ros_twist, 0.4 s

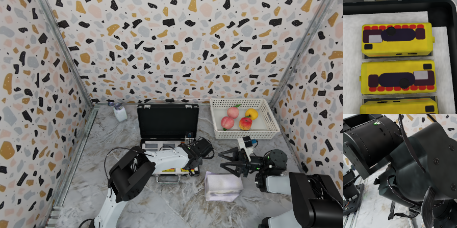R 245 -154 198, 11 99 0, 93 -11 -35, 59. L 353 -28 43, 60 2 -80, 0 -100 -3, 81. Camera -126 47 873, 67 0 -74, 1 -100 0

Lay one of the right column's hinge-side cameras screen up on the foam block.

right_twist: {linear: {x: 0.000, y: 0.000, z: 0.000}, angular: {x: 0.00, y: 0.00, z: 0.00}}
right_gripper: {position: 0.060}
left_twist: {linear: {x: -0.001, y: 0.001, z: 0.000}, angular: {x: 0.01, y: -0.01, z: 0.01}}
left_gripper: {position: 0.081}
